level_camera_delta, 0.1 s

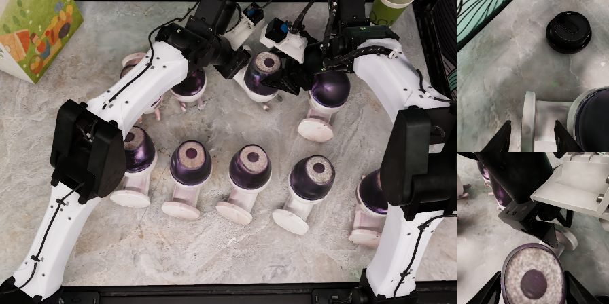R 105 711 468, -75 63 20, 23 -3 97, 67. L 42 757 533, 46 76 45, 64 6 -76, 47. Camera 828, 2 93 37, 100 -2 0

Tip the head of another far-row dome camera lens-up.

R501498501501500500481 L500500500500500500501
